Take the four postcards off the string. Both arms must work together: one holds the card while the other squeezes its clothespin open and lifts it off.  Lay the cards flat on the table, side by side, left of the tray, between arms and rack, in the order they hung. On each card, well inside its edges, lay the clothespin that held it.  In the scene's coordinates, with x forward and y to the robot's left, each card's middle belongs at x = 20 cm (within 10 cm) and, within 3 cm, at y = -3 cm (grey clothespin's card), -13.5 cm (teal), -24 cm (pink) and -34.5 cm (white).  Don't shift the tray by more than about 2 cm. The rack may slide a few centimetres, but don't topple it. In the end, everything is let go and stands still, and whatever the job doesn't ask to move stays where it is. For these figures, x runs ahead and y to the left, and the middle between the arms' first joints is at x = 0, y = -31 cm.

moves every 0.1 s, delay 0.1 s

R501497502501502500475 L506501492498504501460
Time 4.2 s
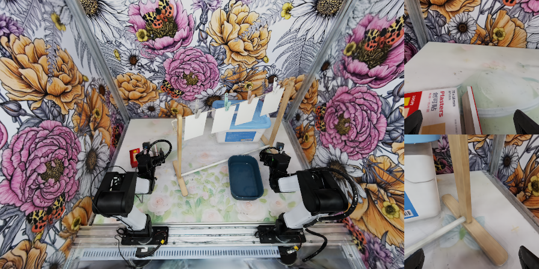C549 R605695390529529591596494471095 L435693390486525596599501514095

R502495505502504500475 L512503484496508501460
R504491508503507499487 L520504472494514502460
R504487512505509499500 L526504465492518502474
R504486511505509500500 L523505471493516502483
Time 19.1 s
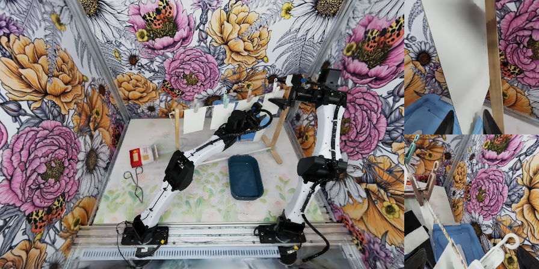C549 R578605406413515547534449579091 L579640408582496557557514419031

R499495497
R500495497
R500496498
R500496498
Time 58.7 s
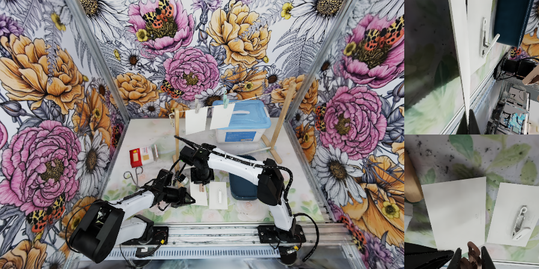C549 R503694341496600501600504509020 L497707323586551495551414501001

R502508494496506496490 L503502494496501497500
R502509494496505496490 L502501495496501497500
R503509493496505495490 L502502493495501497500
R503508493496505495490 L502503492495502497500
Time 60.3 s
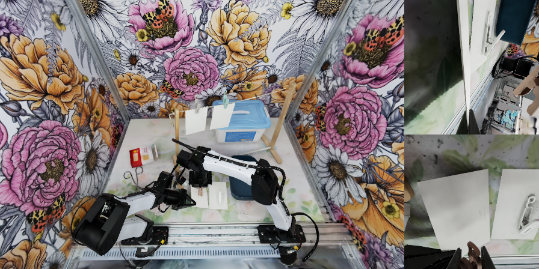C549 R503698338500600495600500502020 L497709321588548492548412505001

hold
hold
hold
hold
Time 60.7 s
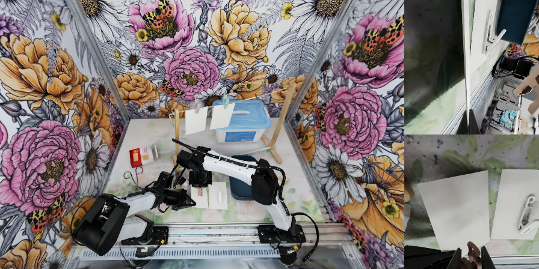C549 R503698338500600496600500502020 L497709320588548492548412505001

hold
hold
L500501501501500500530
L500500501501500500530
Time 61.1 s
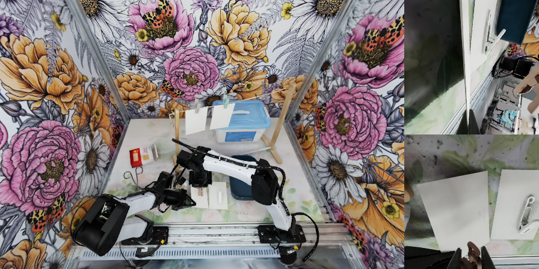C549 R503698338501600496600499502020 L497709320588548492548412505010

L500500501501500500520
hold
hold
hold
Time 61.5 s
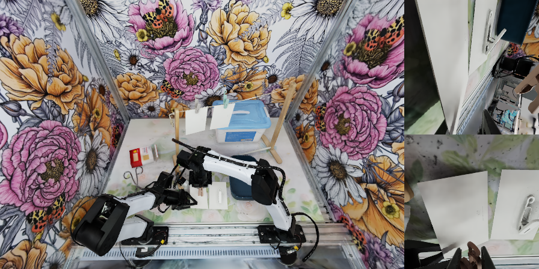C549 R503698338501600496600499502020 L497709320588548492548412505030

R497513500 L490503501
R494524500 L480506501
R494523500 L481506500
R492524500 L482502496
R490520500502500502490 L484496494499504499500
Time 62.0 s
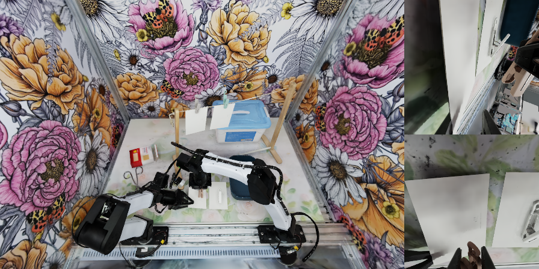C549 R503705338503600495600498502020 L492711321587549494549413505030

R490520500502500502490 L484492497499503499500
R491515499 L489492498499503498500
R492513500 L492493495499503498500
R493511500 L492493494498502498500
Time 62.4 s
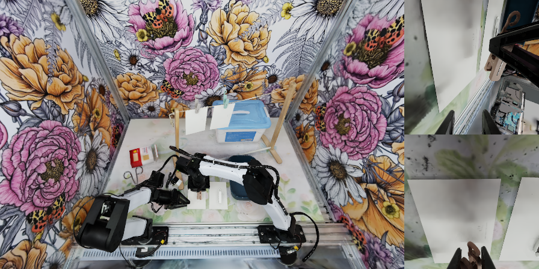C549 R501710338502600496600498502020 L488710321587549493549413504030

R494511499 L492491497
R495512499 L493490499
R495511498 L494490499
R495510499 L494491499
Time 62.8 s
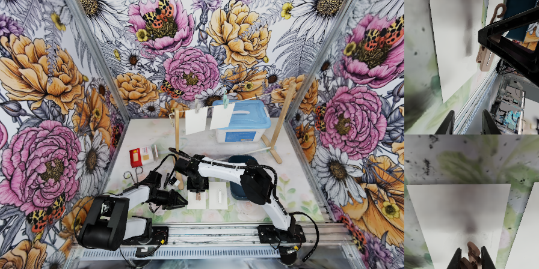C549 R500713338501600496600499502020 L485708321587549493549413503030

R496510498 L494491499
R497508498 L496492499498501498500
R498505498 L498493499498501498500
R498504498 L500494499498501498500
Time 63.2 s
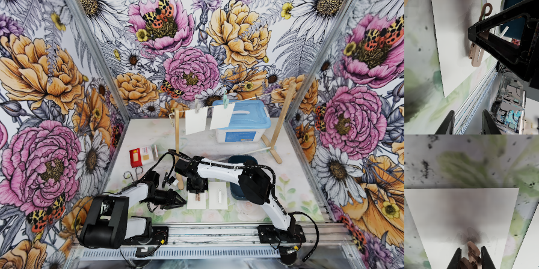C549 R499715338501600496600499502020 L484707320587549493549413502030

R498504498 L500495500497500498500
R498504498 L500495502497500498500
R498504498 L500495502
R498503498 L500495502
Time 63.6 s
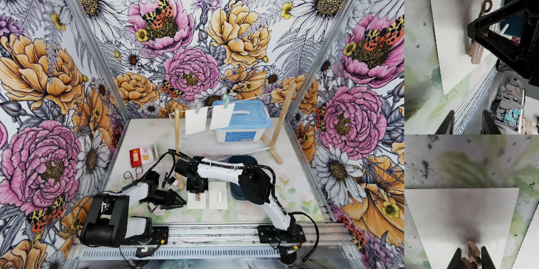C549 R499715338501600496600499502020 L484707320587548491549413503030

R498503498 L500497500
R499503498
R499503498
R499503498
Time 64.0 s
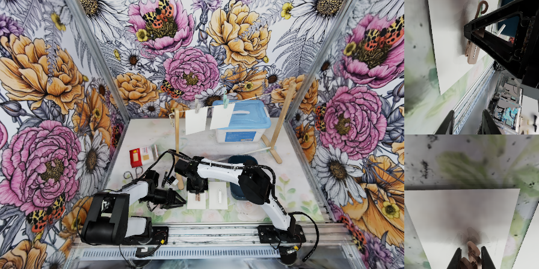C549 R499715338501600497600499501020 L484706320588547491548412504030

R499503498
R499503498
R499503498
R499503498
R499503498
R499503498
R499503498500499500527 L497495500501500501539
R499503498500499500527 L494489500502500501539
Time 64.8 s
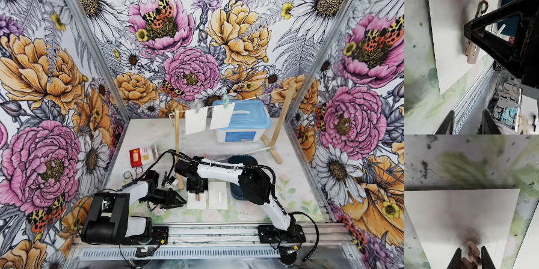C549 R499716338501600497600499501027 L484706320588547491547412504047

R499487499500499501518 L492478499507502502521
R500466503 L492471495511504504500
R500450510504496507500 L494469492514506506500
R499438517508492512500 L495472490515507508500
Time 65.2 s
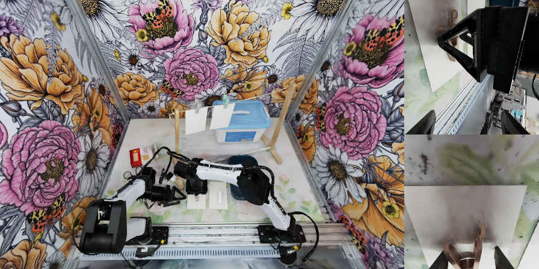C549 R498714338501600498600499502045 L482696322588548496547412493068

R502440522512489517500 L497473493514507510500
R503443527516486520500 L498473497514506511500
R505453532518486521500 L500469503514505511500
R501460534519486521500 L500467507514504510500
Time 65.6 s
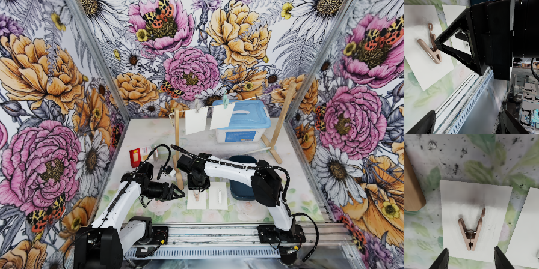C549 R500703341487599506598512513045 L482685323585553501552418474068

R496467529516488517500 L499478506509502509500
R494466528517488518500 L499478507509501508500
R494464528518488519500 L500475508510500508500
R497465525516490517500 L500475509510500508500
